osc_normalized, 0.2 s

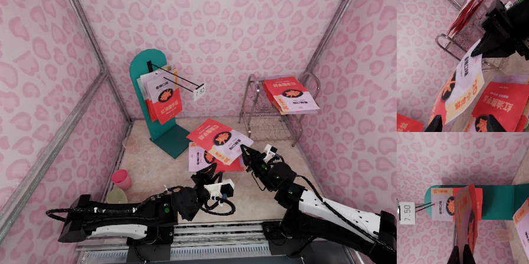R 263 -108 295, 89 44 6, 6 2 -100, 3. L 153 17 311, 79 -61 -1, -40 -50 -77, 43. Camera -145 95 870, 66 -2 -75, -3 -100 0

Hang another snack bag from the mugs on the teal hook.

[0.003, -0.001, 0.000, 0.000, 0.000, 0.000, 1.00, -0.001, 0.000, 0.002, 0.000, 0.000, 0.000, 0.05]
